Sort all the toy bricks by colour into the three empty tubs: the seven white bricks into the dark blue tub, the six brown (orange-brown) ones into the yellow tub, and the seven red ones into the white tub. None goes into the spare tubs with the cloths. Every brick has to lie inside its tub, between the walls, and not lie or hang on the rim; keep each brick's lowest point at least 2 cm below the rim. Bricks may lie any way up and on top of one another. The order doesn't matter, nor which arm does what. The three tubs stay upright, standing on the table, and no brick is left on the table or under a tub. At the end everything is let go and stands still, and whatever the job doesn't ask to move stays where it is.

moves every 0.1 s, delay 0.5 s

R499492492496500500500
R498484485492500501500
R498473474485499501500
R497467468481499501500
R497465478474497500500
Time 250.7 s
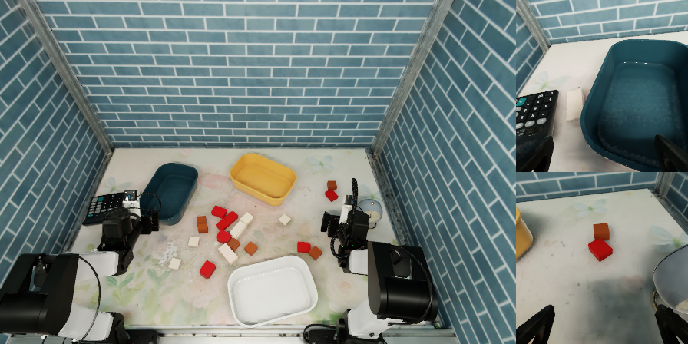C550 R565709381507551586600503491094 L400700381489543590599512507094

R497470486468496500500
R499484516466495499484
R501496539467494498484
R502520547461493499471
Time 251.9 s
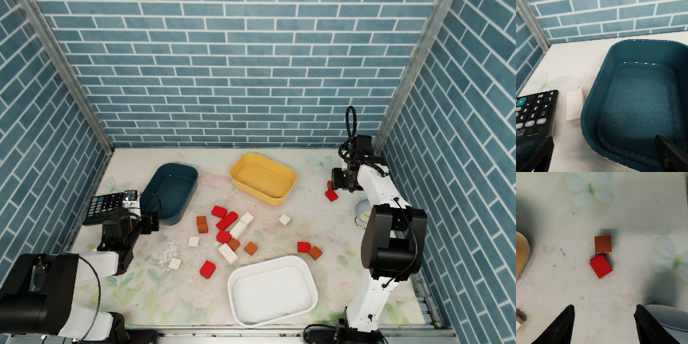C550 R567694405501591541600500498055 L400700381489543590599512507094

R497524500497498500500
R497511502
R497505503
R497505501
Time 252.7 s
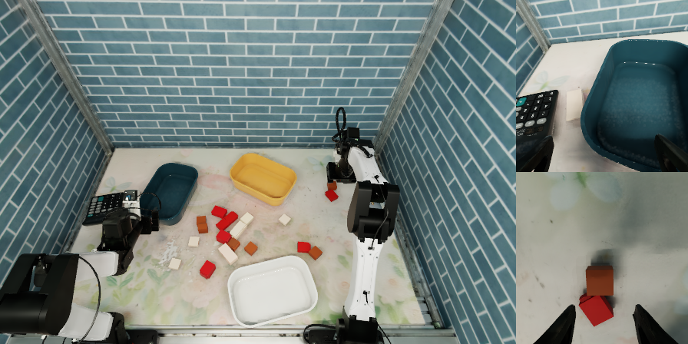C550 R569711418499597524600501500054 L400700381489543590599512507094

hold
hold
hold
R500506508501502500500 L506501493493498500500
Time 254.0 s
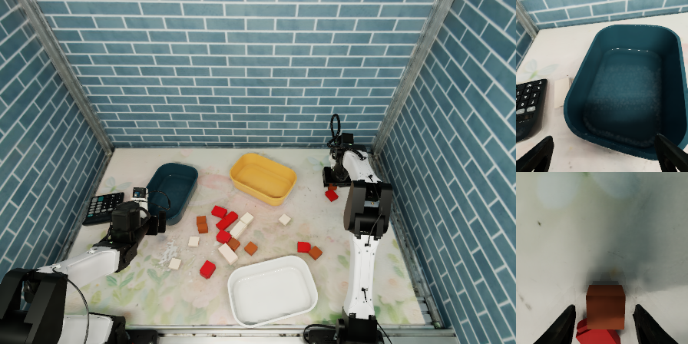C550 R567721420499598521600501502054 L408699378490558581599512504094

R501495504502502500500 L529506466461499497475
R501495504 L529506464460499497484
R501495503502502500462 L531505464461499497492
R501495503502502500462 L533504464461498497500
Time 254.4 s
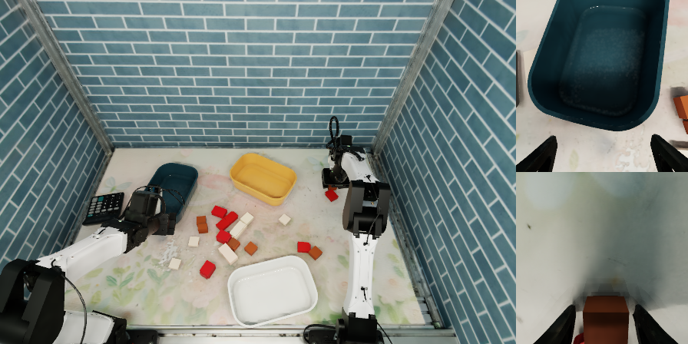C550 R567723421499598521600501502054 L418702373493580560599511498084

R497471501502499500480 L539507468466499497500
R492446498502496500487 L543510472471499497500
R479434494503486500487 L528522477481499500500
R465432488503478499487 L512531485489499502500
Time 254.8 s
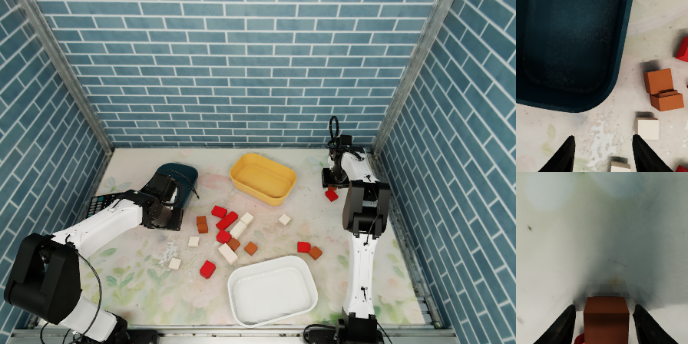C550 R567723422499598521600501501045 L428702370497595531600505494054

R446438489508468497490 L499524490494498503500
R432441497514462495490 L497516494497498502500
R422447499518458494490 L498507497498498501500
R420454499520456492490 L498504497
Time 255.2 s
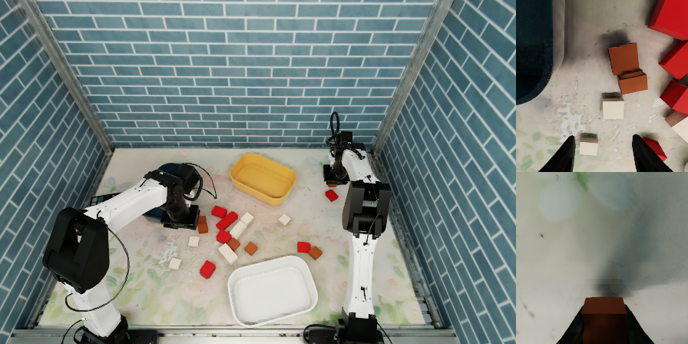C550 R566717423499597524600500501030 L441705366500600505600500491054

R420476501519457490490 L497503496497499502500
R421494505519458489490 L497503494497499502500
R426513512520462490490 L497503494497499502500
R432524518521466491490 L497503495497499502500
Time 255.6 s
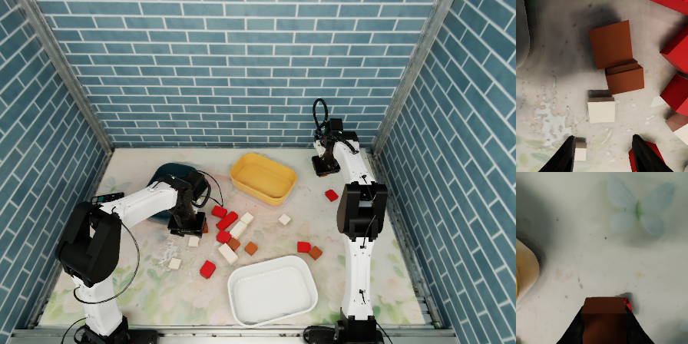C550 R551702422496595530596495528030 L444711363499600499600500491054

R455532523518475494490 L497503496
R474541527514482496490 L497502497
R492548518505491496490 L498500498
R503548507497496497490
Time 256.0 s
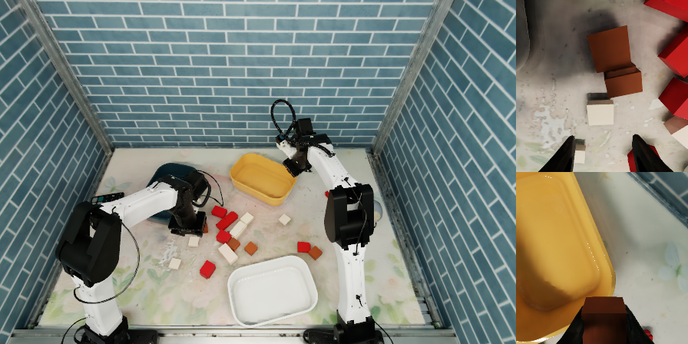C550 R525698421488590541575481564030 L444711364500600500600500492054

R505531501496499498490
R505514500
R504501502
R504498502
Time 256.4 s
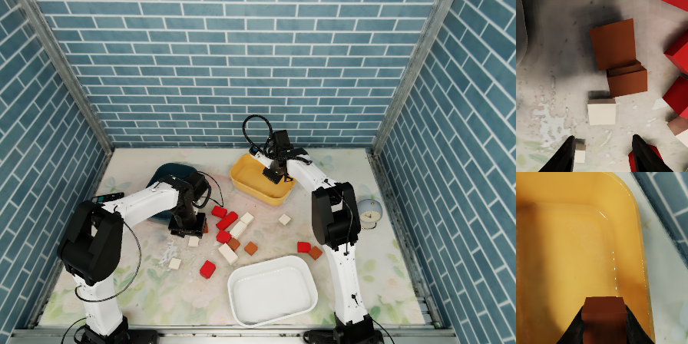C550 R508708426481584550555467577030 L443712363499600498600501492054

R504498502
R504498502
R504498502
R502499502
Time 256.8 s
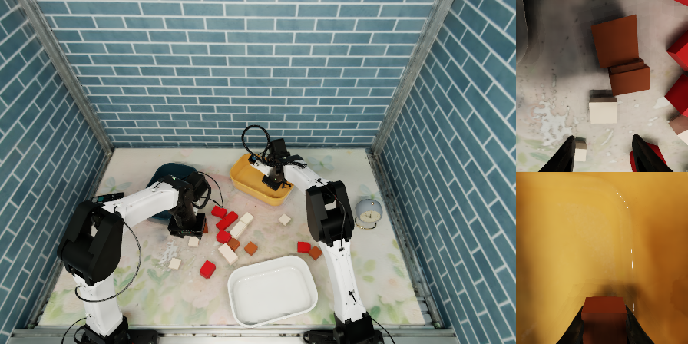C550 R508719426482587546553469579030 L443712363498600497600502492054

hold
hold
R498500499
R498500499
R498500499
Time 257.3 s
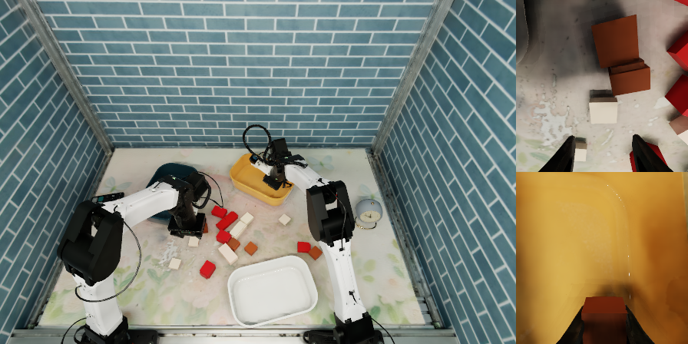C550 R510718427483587547554468578030 L443712363498600497600502492054

R499500498
R499500498
hold
hold
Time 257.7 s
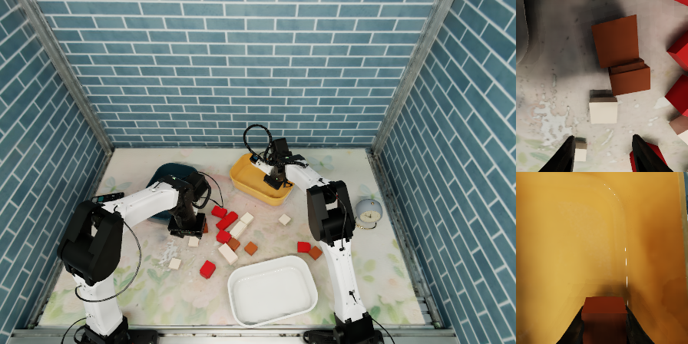C550 R510718427482586547553468578030 L443712363498600497600502492054

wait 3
R500498500
R500497501
R500498501
R500497501
R500497501
R499497501500500500514 L503509506503500498500
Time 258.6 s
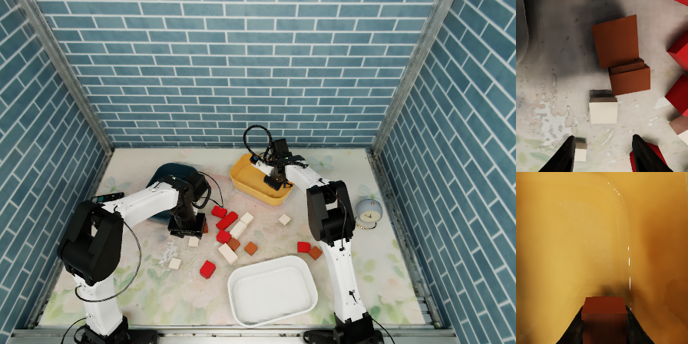C550 R510719427482587547553469579030 L443712363498600497600502492054

R499497500500500500514 L504518511505500497500
R503477495500501501512 L503527507503500498500
R506456490 L500534501500500500500
R513444481495504502500 L497532495497500502500
R519436475492507503500 L495528492496500502500
R528443473489509504500 L496519493497500502500
R535456471486511503500 L497514494
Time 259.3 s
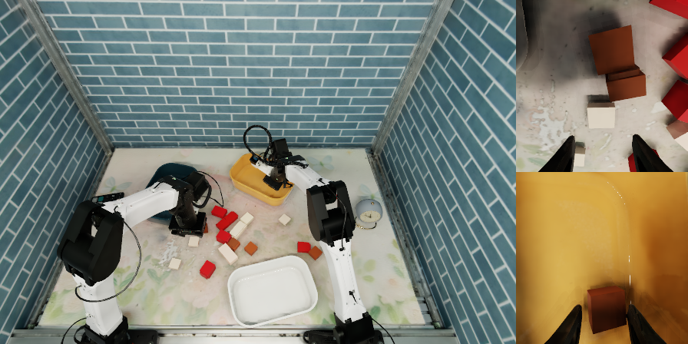C550 R510719426482587546553469579043 L444713364500600500600500492054

R543479470482512502500 L497512495
R547495471480513502500 L496512494497500501500
R551506473479514501500 L496512494497500501500
R552510475479515500500 L497512494497500501500
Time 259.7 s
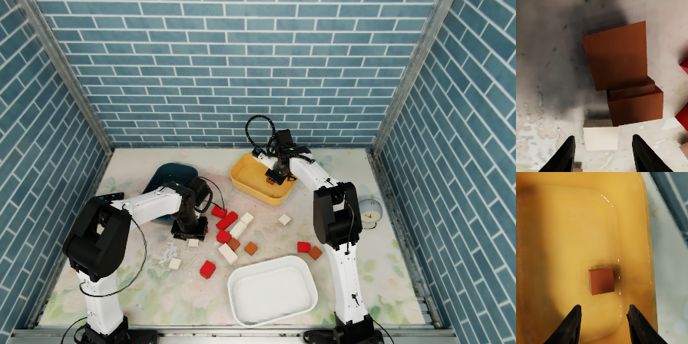C550 R512704422482588545555472578044 L444719364499600499600501492054

R552510479481515499508 L497510494497500501462
R551516481481515499508 L498505497498500501462
R551525481480514499507 L496479496499501500479
R552530481480513498500 L492457494498502501487
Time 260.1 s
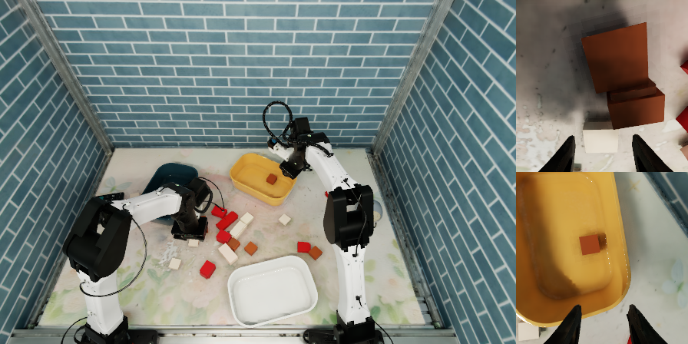C550 R526695417484592535565482574044 L444719364499600500600501492054

R551535481481512498500 L484440499495505502487
R549537482483510498500 L477427505493508502487
R545540488487508498500 L464427523496511500490
R542542495492507498500 L453434531497513499490
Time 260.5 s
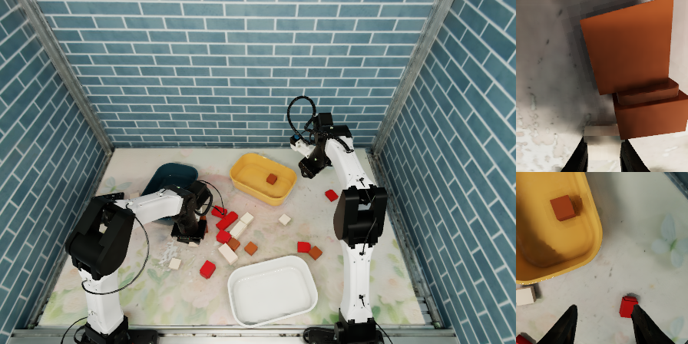C550 R543692414489596527575490565052 L443722363498600497600502492030

R525542495493503498500 L445452544500513499490
R509543493492501499500 L443469553502514500490
R500536493493499499500 L449511554502513500490
R497529494493499499500 L456543553503512501490
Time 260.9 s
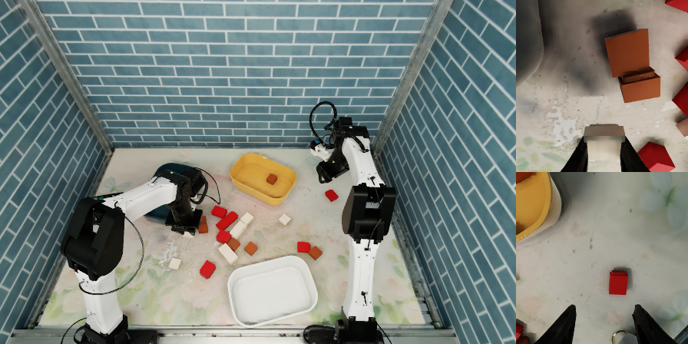C550 R559699411492598515583498556054 L439708367497600495599502489030

R498523494494499499500 L474567535502510500490
R498519495494499499500 L490574527504508500490
R499519494494499499500 L501555510502505500490
R499519493494499499500 L506534502500503499490
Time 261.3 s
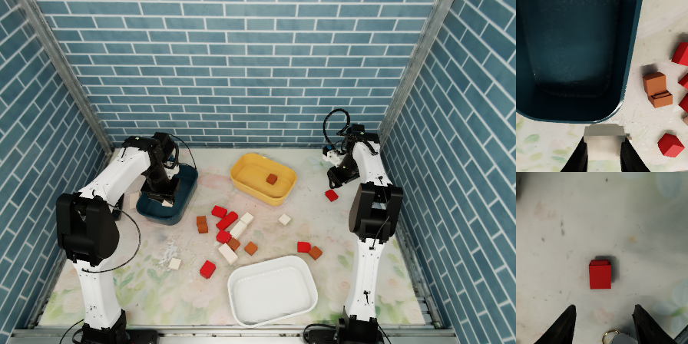C550 R568706410493599513586500551054 L422693386499600502599501483030

R499517494495499499500 L506513503
R499511494496499499500 L506502504
R500505496 L506499503
R501502497 L505499502
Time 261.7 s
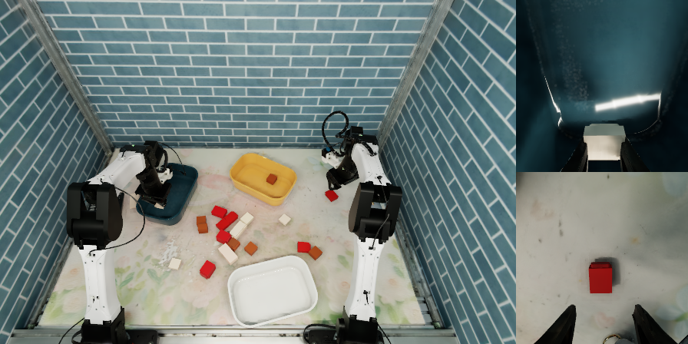C550 R567708410493599512586500551054 L410715393498600497597501477030

R501501498 L505499501
R501501498 L505499501
R500501498 L505499500
L504499500
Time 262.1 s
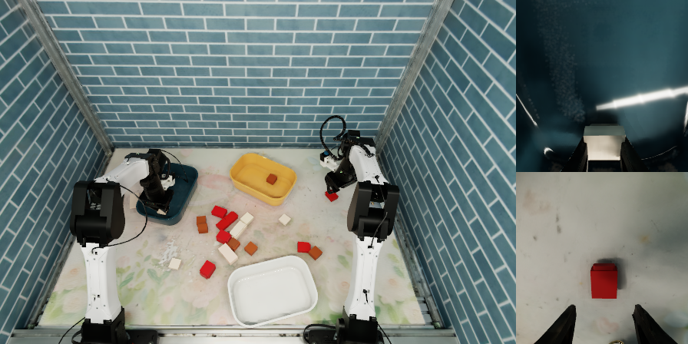C550 R567712409493599509586502551054 L411721393498600497597501477030

L503499500
hold
hold
hold
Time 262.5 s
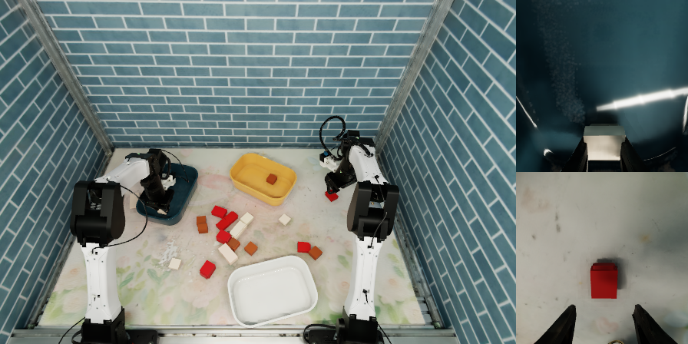C550 R567712409494599508586501552054 L411721393498600497597501476030

hold
R500509506502500500500 L500499500500500500515
R500517512504500499500 L499498500500500500515
R499525511503500499500 L501476497500501500511
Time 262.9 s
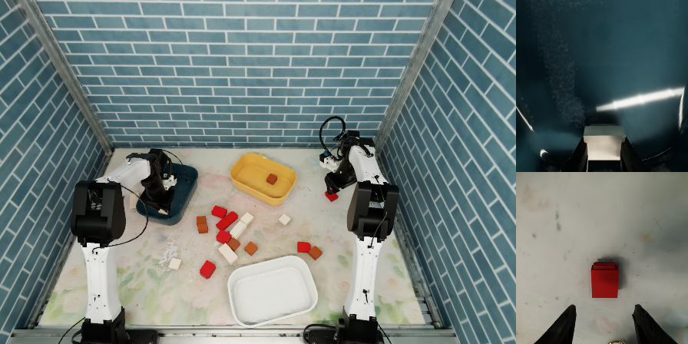C550 R567712409493599508586502552054 L412721393498600497597501475030

R499528509502500500500 L502453494499502501500
R498522506 L506436492500504501500
R498515505501500500500 L510425491501505500500
R498505506 L519428487501505500500
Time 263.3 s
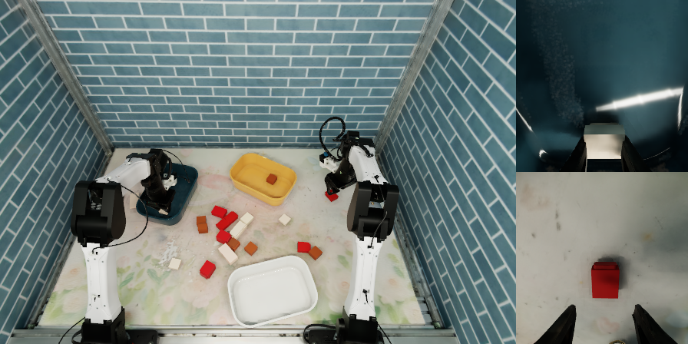C550 R567713409493600507586502552054 L412721393499600497597501475038

R498500508503501500500 L525437485500505500500
R498498508503501500500 L536455483500505500500
R498498508503501500500 L543469481500506500500
R498498508503500500500 L548484482500505500500
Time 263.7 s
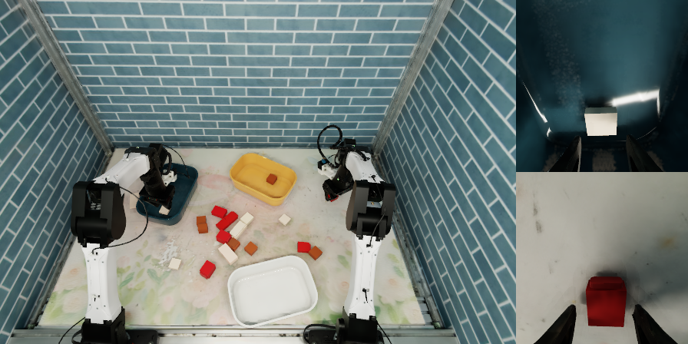C550 R567722408493600505585503552054 L413712394499600497596500473044

R498498508503500500500 L551493486502505500500
R499498508503500500462 L551498490503505499500
R499498507503500500462 L551503490503505499500
R497477498501501500480 L550506491503505499506
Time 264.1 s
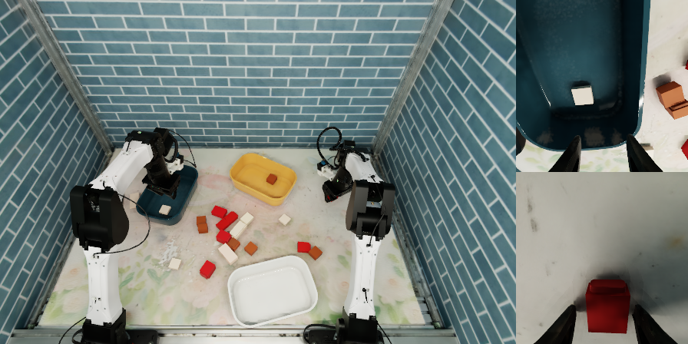C550 R567723408493600504585503552054 L423697392499600499594501465044

R495456491500502500486 L551509491503505499506
R487448480502504500486 L550512490502504500500
R481445471505506499486 L550515489500504500500
R473444453505507499490 L550516490500503500500
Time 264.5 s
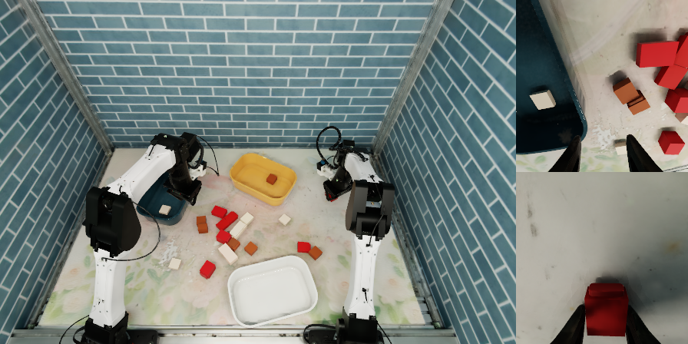C550 R566723409494600506585502552034 L441696386498600498589501455044

R468446445506509498490 L549514491501502500500
R466453437504510498490 L549515491502501499500
R467459431502511498490 L550517492503501498500
R469463427501512498490 L531524494501499500500
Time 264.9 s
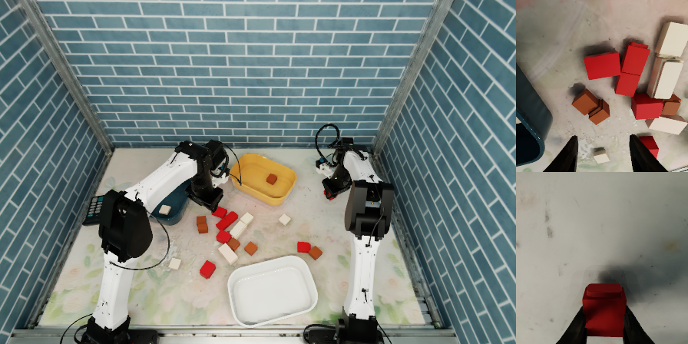C550 R564719407494600505586503551031 L458698381499600500584501446049

R470466425500514498490 L513529497499498502500
R470470425501515498490 L500521502498497502500
R470473425501515498490 L495515504499496502500
R469480428502516498490 L495509505500496501500
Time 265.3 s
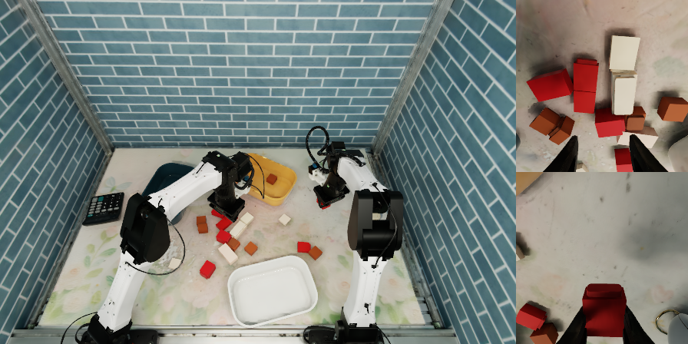C550 R552706387495600505588502547031 L475704376498600499580501440049

R469484432504517499490 L496505505500497501500
R466497438505516502490 L496504505500497501500
R464506443507516504490 L496503505500497501500
R465532455506514504490 L496503504
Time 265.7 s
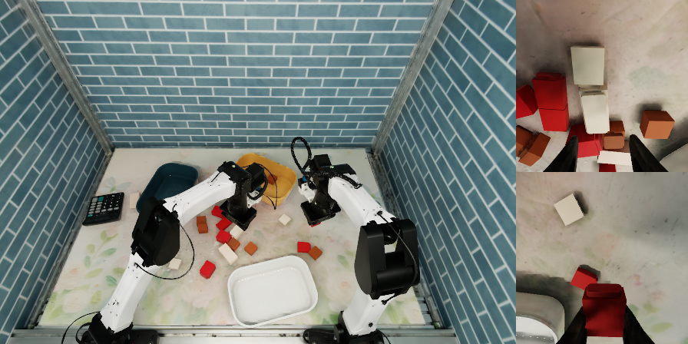C550 R538697365496600506592501540031 L482710372498600499578501438049

R465551467506512504490 L498502503
R476560485505510504490 L499501502
R483558498506507505490
R496542504505505503490
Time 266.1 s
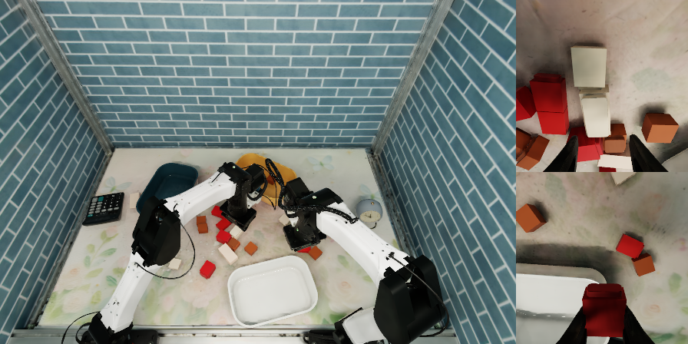C550 R524694343496599509594500534031 L481711373497600498579501439049

R505530503502503500490 L501498501
R505513504502502500490 L501499501
R505505504503502500490
R505501503503501500490
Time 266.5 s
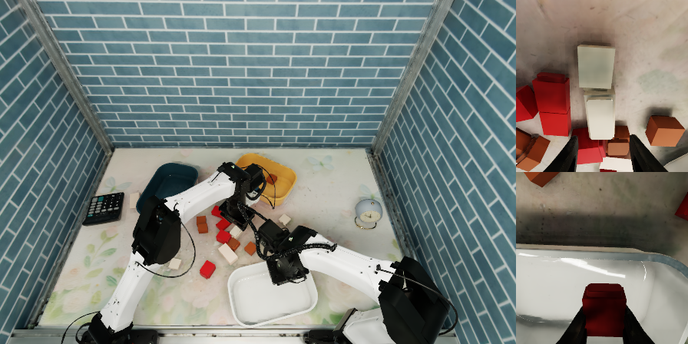C550 R514711328497600508595500530031 L480712373497600498580501440049

R506500502
R507500501
R507500500
R507499501
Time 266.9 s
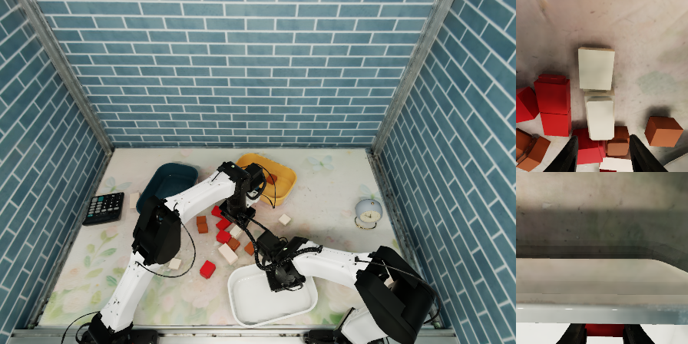C550 R514721327498600507596500528031 L481712374497600498580501440049

R504497502
R502496503
R501498501
hold
